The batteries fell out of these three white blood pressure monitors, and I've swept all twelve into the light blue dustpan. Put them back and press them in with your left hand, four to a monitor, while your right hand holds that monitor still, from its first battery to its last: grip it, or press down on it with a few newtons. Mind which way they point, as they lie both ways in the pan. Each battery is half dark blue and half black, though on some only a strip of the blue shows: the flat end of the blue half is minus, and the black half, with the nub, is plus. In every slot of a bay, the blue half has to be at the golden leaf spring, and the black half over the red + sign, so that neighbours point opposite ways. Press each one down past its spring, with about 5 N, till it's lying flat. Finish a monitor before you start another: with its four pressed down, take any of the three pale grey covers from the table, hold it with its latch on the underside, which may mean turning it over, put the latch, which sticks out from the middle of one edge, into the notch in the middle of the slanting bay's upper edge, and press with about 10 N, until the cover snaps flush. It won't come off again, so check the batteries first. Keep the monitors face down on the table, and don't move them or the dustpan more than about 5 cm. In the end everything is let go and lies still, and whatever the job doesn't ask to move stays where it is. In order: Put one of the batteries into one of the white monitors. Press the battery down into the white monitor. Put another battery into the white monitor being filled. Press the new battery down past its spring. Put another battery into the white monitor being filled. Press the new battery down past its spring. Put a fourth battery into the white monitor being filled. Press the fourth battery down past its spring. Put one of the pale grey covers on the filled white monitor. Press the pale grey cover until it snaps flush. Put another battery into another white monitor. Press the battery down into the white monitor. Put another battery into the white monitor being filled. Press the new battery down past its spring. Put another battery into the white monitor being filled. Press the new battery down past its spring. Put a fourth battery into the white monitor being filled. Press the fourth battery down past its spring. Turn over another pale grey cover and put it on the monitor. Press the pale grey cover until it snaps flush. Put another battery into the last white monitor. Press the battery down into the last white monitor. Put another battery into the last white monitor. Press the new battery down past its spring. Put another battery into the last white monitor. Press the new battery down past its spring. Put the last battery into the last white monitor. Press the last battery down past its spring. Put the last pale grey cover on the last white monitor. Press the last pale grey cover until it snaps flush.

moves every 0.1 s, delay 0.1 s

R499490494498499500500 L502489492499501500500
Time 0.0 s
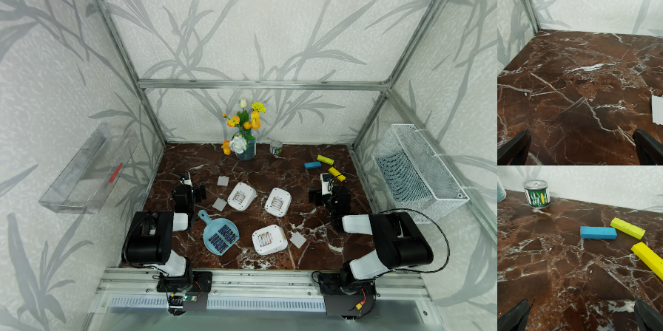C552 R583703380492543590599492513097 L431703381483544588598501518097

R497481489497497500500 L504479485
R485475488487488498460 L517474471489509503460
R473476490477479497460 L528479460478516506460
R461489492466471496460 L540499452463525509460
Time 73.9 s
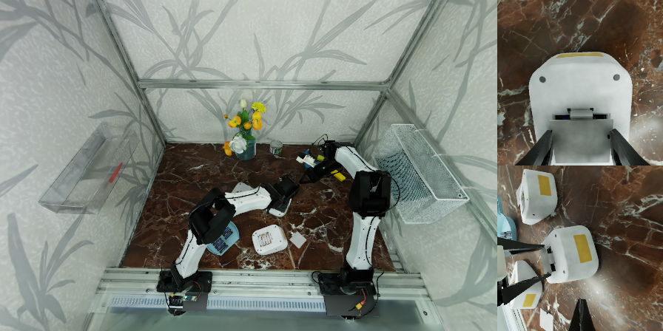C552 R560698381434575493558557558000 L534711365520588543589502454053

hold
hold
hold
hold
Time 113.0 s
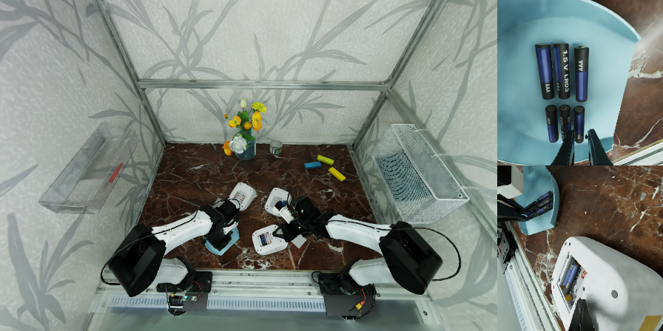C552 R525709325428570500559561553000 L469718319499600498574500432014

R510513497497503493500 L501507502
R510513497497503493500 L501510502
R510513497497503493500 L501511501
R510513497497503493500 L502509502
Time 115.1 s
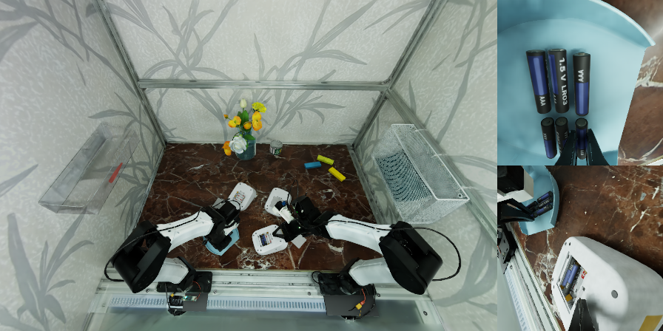C552 R525709325428570500559561553000 L469721319499600499573500432010

R510513498497503493500 L500487500
R510513497497503493500 L500475500
R510513497497503493500 L504455501501504499491
R510513497497503493500 L508439503502507498491
R510513497497503493500 L518446501503523497507
R510513497497503493500 L525461496503537498500
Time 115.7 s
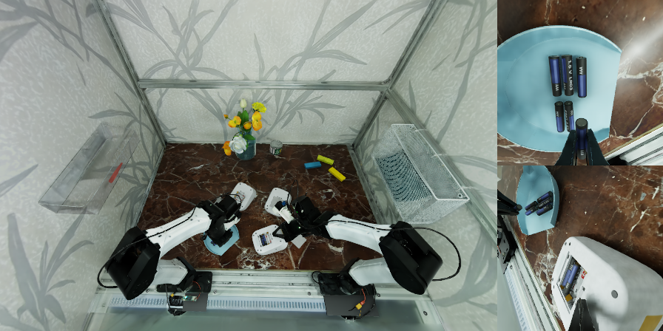C552 R525709325428570500559561553000 L472709322502600502570500429010

R510513498498503493500 L530480493503548498500
R510513497497503493500 L534488496505552497500
R510513498497503493500 L538492501507554496500
R510513497497503493500 L543492505509556494500
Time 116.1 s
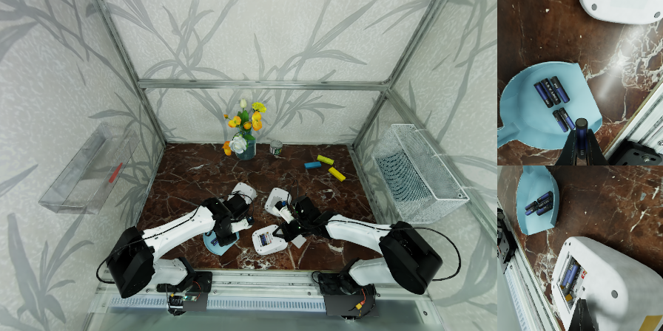C552 R525709325428570500559561553000 L480703319504600503532502405010

R510513497497503493500 L547492508511556492500
R510513497497503493500 L549492509512557491500
R510513497497503493500 L551493508513557491500
R510513498497503493500 L552494508513557490500
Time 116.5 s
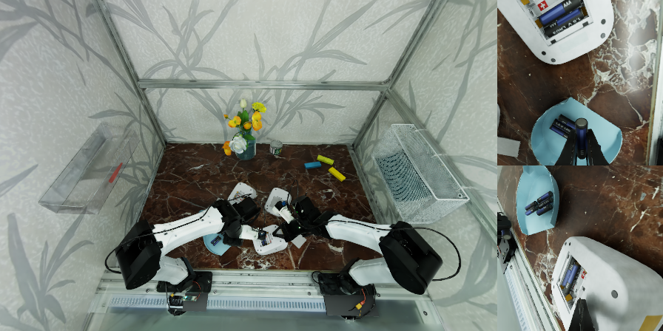C552 R525709325428570500559561553000 L489704320509599507485508401010

R510513497497503493500 L554494507514558490500
R510513497497503493500 L554495506514558490500
R510513497497503493500 L556496505515557490500
R510513498497503493500 L556499504514555489500
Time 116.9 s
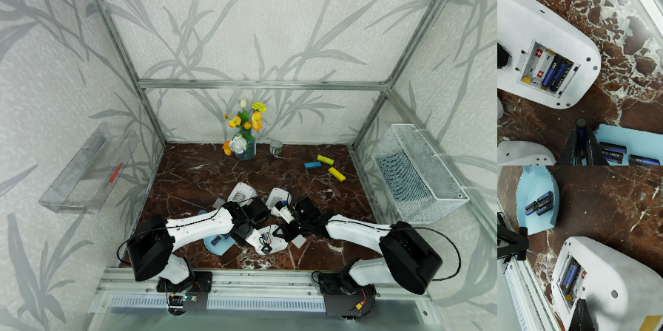C552 R525709325428570500559561553000 L502706321518598510431520431010

R510513498497503493500 L551504501512544490500
R510513497497503493500 L546508498509533491500
R510513497497503493500 L535505497505521492500
R510513497497503493500 L525502498503512492500
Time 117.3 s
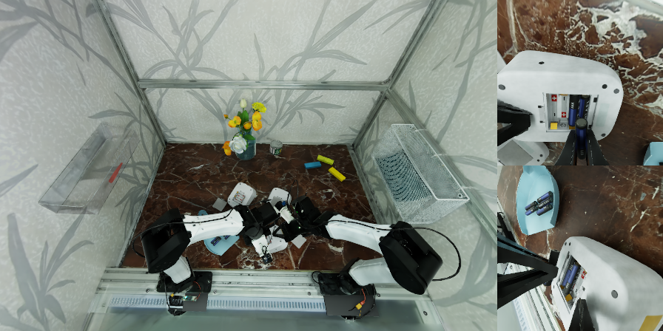C552 R525709325428570500559561553000 L513711321525596510410527466010

R510513497497503493500 L517499500501506493500
R510513497497503493500 L513500499500504494500
R510513497497503493500 L509503497499503496500
R510513497497503493500 L508504496498502497500
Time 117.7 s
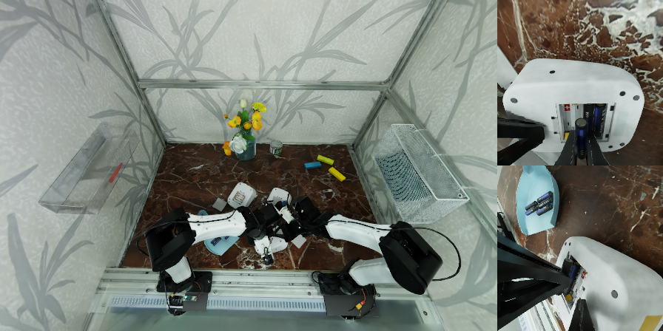C552 R525709325428570500559561553000 L516712322529595511409531473010

R510513498497503493500 L507502495498501497500
R510513498497503493500 L507500496498501497500
R510513497497503493500 L507499495498501497500
R510513497497503493500 L507499495498501497500
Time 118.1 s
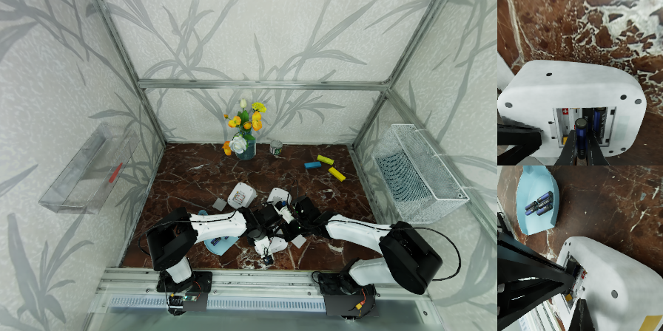C552 R525709325428570500559561553000 L516713322529595511409531474010

R510513497497503493500 L506499495498501497500
R510513497497503493500 L506499496498501497500
R510513498497503493500 L504499497498501498500
R510513498497503493500 L502499498
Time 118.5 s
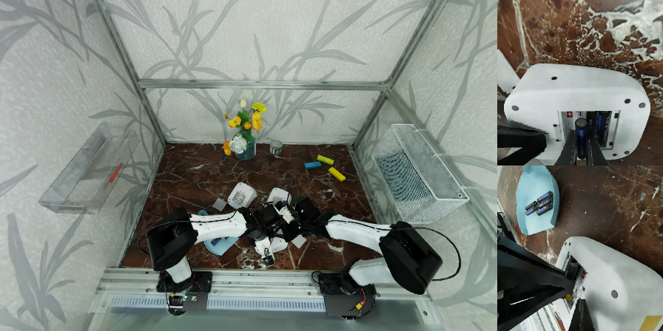C552 R525709325428570500559561553000 L518712322531594510409533474010

R510513497497503493500
R510513497497503493500
R510513497497503493500
R510513497497503493500
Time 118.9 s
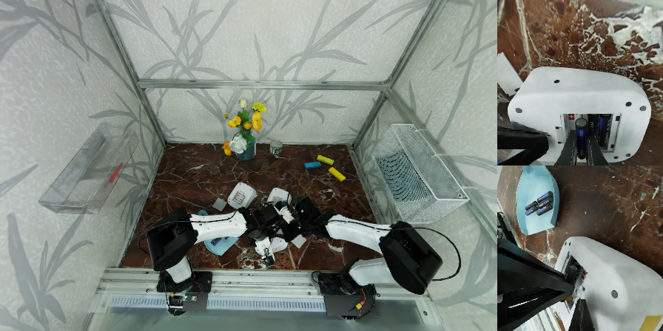C552 R525709325428570500559561553000 L518712321532594509409533474010

R510513498497503493500
R510513497497503493500 L500500501500500500514
R510513497497503493500 L500500501500500500505
R510513497497503493500
R510513498498503493500
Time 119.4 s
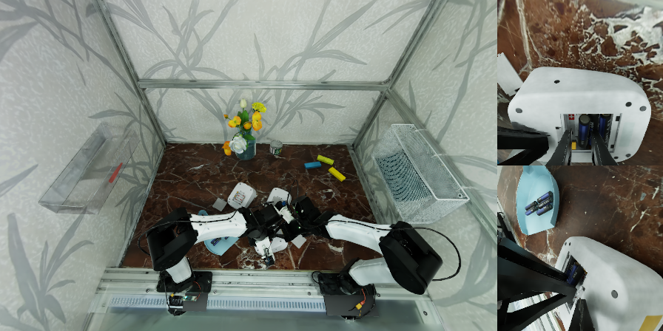C552 R525709325428570500559561553000 L518712321532594509409533474017

R510513497497503493500
R510513498497503493500
R510513498497503493500
R510513497497503493500
R510513497497503493500
R510513497497503493500 L500499500500500500493
R510513497497503493500 L500499500500500500493
R510513497497503493500
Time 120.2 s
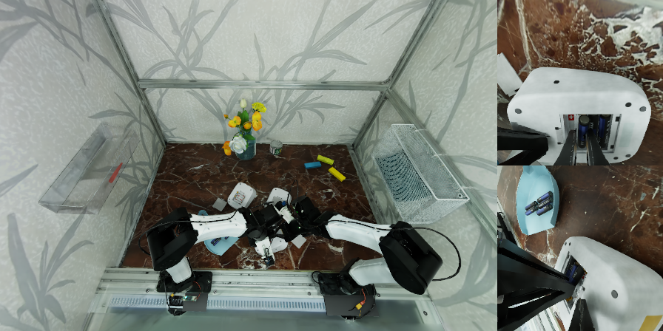C552 R525709325428570500559561553000 L518713321532594509409533474009

R510513498497503493500
R510513497497503493500
R510513498498503493500
R510513497497503493500 L501502500
R510513498497503493500 L500505499499500501500
R510513498497503493500 L500509499499500503500
R510513497497503493500 L499514499498500504500
R510513498498503493500 L499513499498500504500
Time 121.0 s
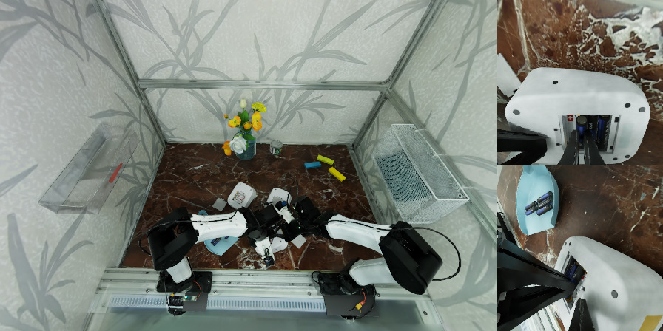C552 R525709325428570500559561553000 L518713321531595508409532474007

R510513497497503493500 L499511499499500503500
R510513497497503493500 L497508499
R510513497497503493500 L497508499
R510513497497503493500 L497508499
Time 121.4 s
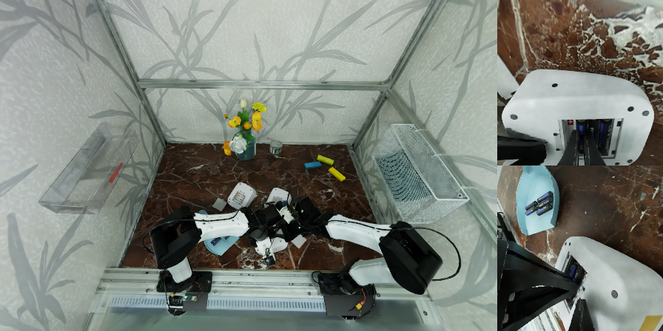C552 R525709325428570500559561553000 L518714321531595508409532474007

R510513497497503493500 L497508499
R510513497497503493500 L497508499
R510513497497503493500 L497508499
R510513497497503493500 L497508499
R510513498497503493500 L497508499
R510513498497503493500 L497508499
R510513497497503493500 L497508499
R510513497497503493500 L497508499
R510513497497503493500 L493496498
R510513497497503493500 L489483497
R510513498497503493500 L480468497497492503508
R510513498497503493500 L472453497496484503508
R510513497497503493500 L469456501493469502505
R510513498497503493500 L465468505490455503500
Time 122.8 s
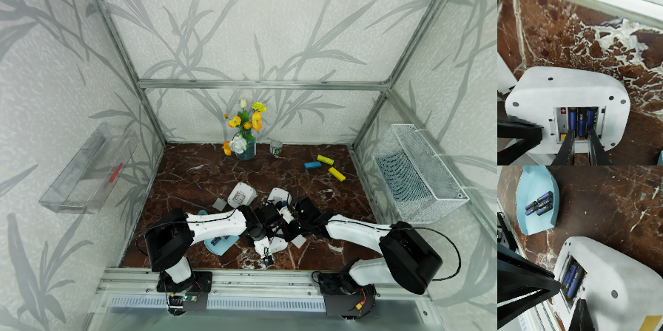C552 R525709325428570500559561553000 L515708319527596506410528467014

R510513497497503493500 L460486507487446505500
R510513498498503493500 L459493507487441506500
R510513497497503493500 L460492507488439505500
R510513497497503493500 L460492507489438505500
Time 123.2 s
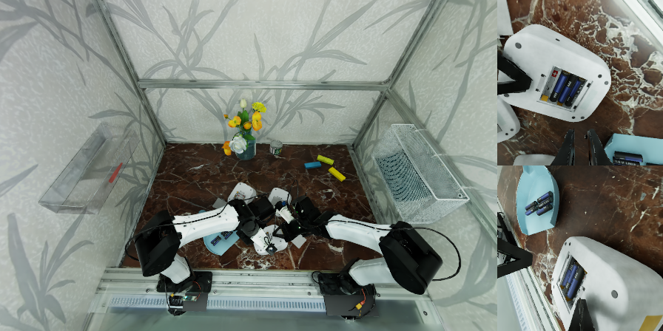C552 R525709325428570500559561553000 L506704321520598506434518427014

R510513497497503493500 L459495506490437505500
R510513498497503493500 L458498505491437506500
R510513498497503493500 L458499505492437507500
R510513497497503493500 L459499505493437507500
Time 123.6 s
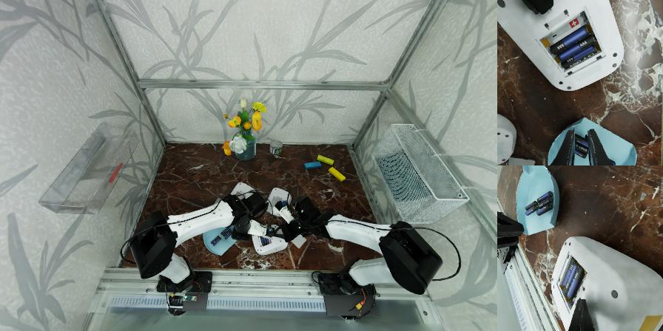C552 R525709325428570500559561553000 L496704324512599504486505401014

R510513497497503493500 L459501506494437507500
R510513498497503493500 L459502504495437507500
R510513497497503493500 L461512505496443507500
R510513497497503493500 L465520505497450506500
